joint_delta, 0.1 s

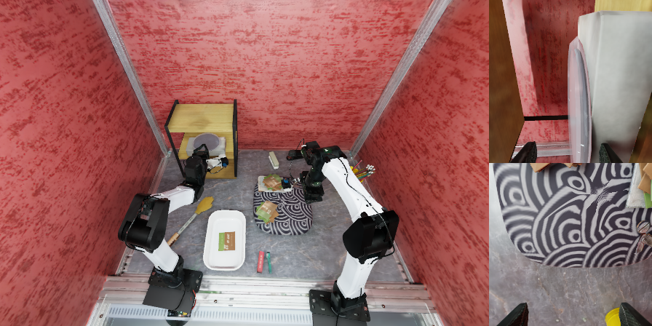R joints 20 109 109 -86 0 -77, 339 -173 192, 6 2 -100, 99 14 6, 66. L joints -6 93 47 42 -14 88, 483 288 233, 99 13 -8, -8 -1 -100, 45. Camera -118 13 883, 64 10 -76, 14 -99 -1

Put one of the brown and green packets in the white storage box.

R500500500500500500501 L492472475491493499501
